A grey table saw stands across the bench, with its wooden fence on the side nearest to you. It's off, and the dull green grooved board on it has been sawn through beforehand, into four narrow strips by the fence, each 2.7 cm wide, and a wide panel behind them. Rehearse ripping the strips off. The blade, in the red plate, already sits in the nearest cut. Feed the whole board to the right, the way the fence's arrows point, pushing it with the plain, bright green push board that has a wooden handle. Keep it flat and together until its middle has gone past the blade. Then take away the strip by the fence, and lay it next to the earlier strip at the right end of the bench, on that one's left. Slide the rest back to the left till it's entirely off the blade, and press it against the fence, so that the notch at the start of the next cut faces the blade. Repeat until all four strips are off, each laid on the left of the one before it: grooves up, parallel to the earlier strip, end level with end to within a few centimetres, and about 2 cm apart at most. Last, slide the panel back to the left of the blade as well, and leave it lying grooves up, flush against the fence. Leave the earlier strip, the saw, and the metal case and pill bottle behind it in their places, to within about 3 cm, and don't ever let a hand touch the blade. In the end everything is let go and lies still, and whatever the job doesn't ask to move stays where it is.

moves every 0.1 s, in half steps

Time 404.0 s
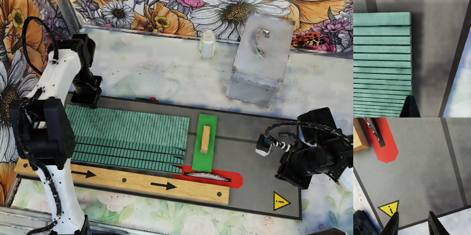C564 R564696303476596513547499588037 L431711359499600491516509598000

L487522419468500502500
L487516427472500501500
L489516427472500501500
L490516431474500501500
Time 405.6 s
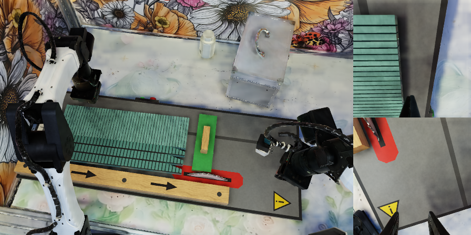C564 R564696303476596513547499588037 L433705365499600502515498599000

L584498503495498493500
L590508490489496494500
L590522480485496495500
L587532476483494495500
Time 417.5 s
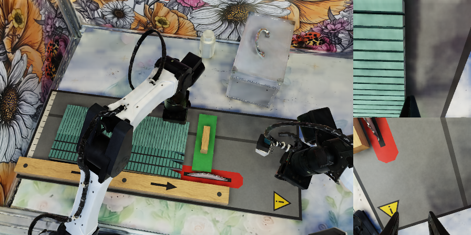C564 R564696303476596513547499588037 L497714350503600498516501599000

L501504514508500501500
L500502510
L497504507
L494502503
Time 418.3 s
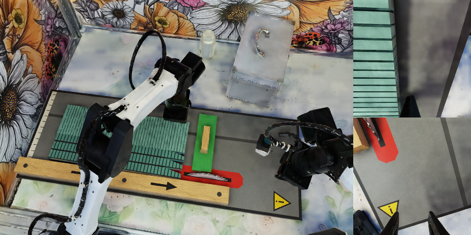C564 R564696303476596513547499588037 L497714352504600501516498599000

hold
hold
hold
hold
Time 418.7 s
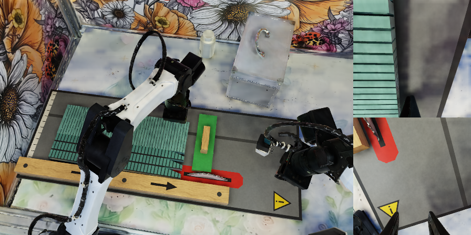C564 R564696303476596513547499588037 L497714352503600502516498599000

hold
L495498483492502501500
L490500465484502503500
L483500442473502507500
L482498424465502508500
L481494416463502509500
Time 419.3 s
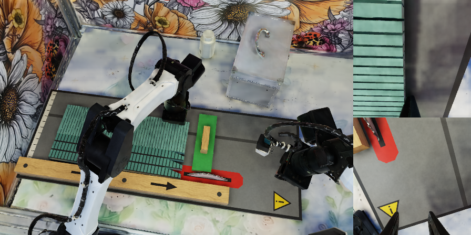C564 R564696303476596513547499588037 L496715350501600499516501599000

L476492401455504512500
L474490389450504513500
L470486377444502514500
L468484370442502515500
L468484366440502515500
L469486372442502515500
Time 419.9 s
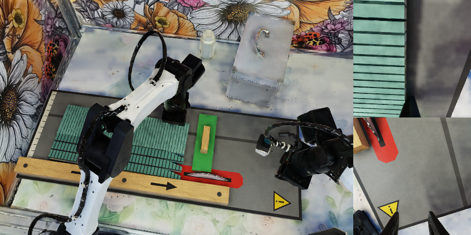C564 R564696303476596513547499588037 L496714349501600497516503599000

L469486373444502514500
L474492403455502512500
L481496428467502508500
L487498451476502504500
L493498473486500502500
L500500500500500498500
L509498527511500496500
L493472530512502498500
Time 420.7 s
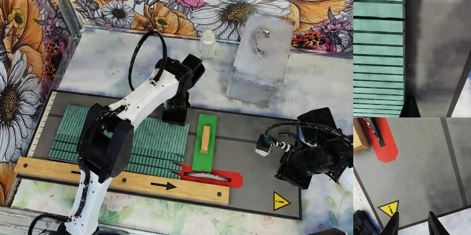C564 R564696303476596513547499588037 L496714349501600498516502599000

L477442533514502499500
L455430532512502500500
L439420533512504498500
L421432535512504498500
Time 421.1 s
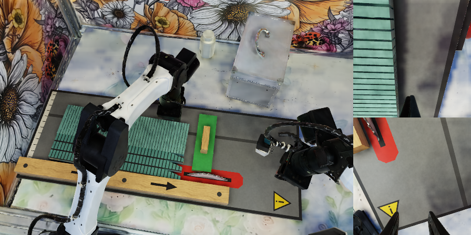C564 R564696303476596513547499588037 L491710353501600501516499599000

L417444533513504496500
L415462523511506496500
L416476519509506496500
L419478523509508496500
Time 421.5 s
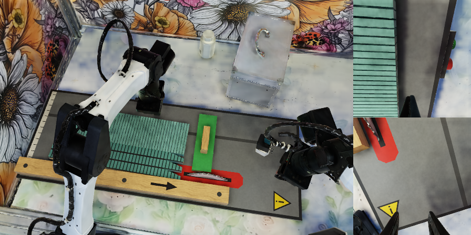C564 R564696303476596513547499588037 L477707356501600503514497599000

L419476527511508496500
L420472529513508496500
L419472527513508496500
L421472524511508496500
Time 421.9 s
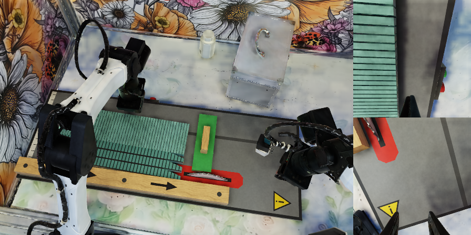C564 R564696303476596513547499588037 L463707358501600504514496599000

L421472524511508496500
L423474524511508496500
L423474522511510494500
L423474522511510494500
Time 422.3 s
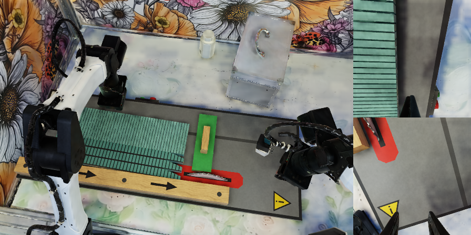C564 R564696303476596513547499588037 L449707361500600505514495599000

L423474522511510494500
L423476524511508494500
L423478526511508494500
L423482526509508494500
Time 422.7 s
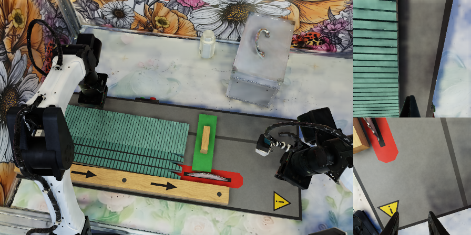C564 R564696303476596513547499588037 L435707363501600506514494599000

L423488526507510495500
L424488528508510497500
L423492524506508497500
L450496517503508495500
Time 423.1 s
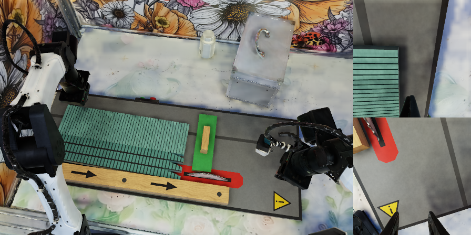C564 R564696303476596513547499588037 L422707365501600508514492599000

L454496516503508495500
L458496518503506495500
L459496520505506495500
L467506518505504495500
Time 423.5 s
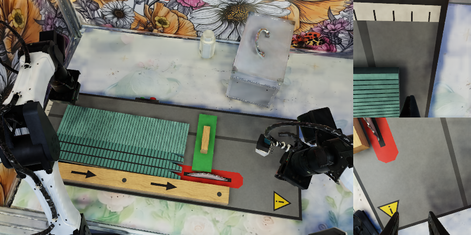C564 R564696303476596513547499588037 L415707366501600508515492599000

L481514518505504495500
L494518521506504497500
L498518523506504497500
L497518519506504497500
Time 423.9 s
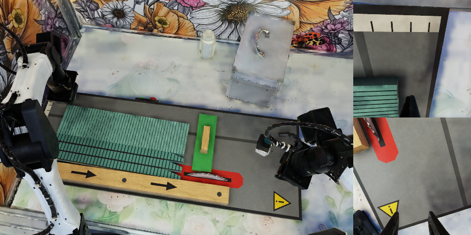C564 R564696303476596513547499588037 L414710367501600509515491598000

L499520514503504495500
L500522510503504495500
L501526508
L501522508
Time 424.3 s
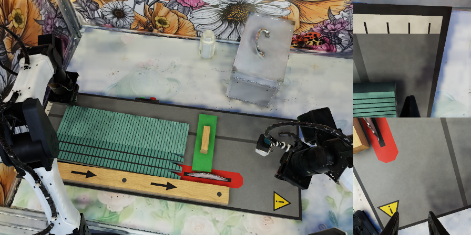C564 R564696303476596513547499588037 L414712367501600509515491598000

L502514510
L500508510
L501506508
L501506508
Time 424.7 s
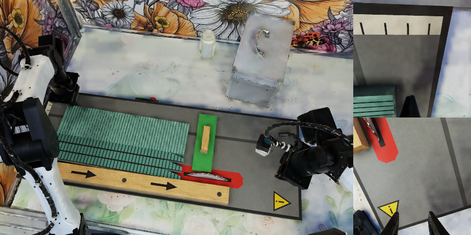C564 R564696303476596513547499588037 L414713368501600509515491598000

L501506506
L501504506
L499504504
L498502502
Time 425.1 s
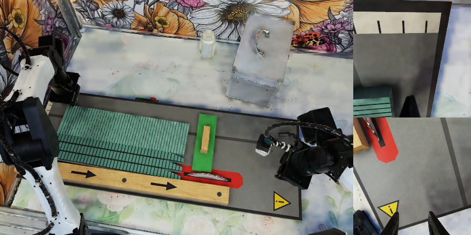C564 R564696303476596513547499588037 L414713369503599510517490598000

hold
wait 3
L497500474488498502500
L495502448476498504500
L492502424464498504500
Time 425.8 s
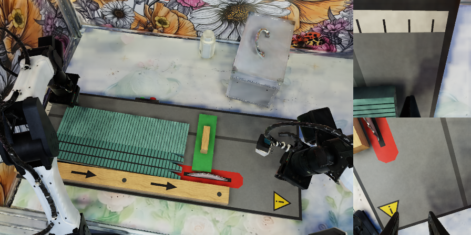C564 R564696303476596513547499588037 L414714366503600506517493598000

L490502408458498505500
L488500409458498505500
L487498397452498507500
L485496385446498508500
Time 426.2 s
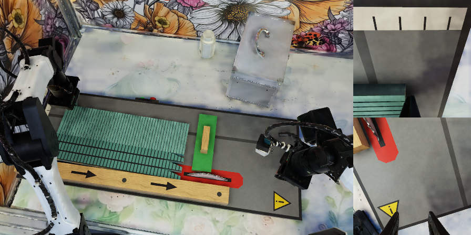C564 R564696303476596513547499588037 L414714364503600503517497599000

L485494373442498506500
L484494369440498507500
L484494367438498507500
L486494368440496507500
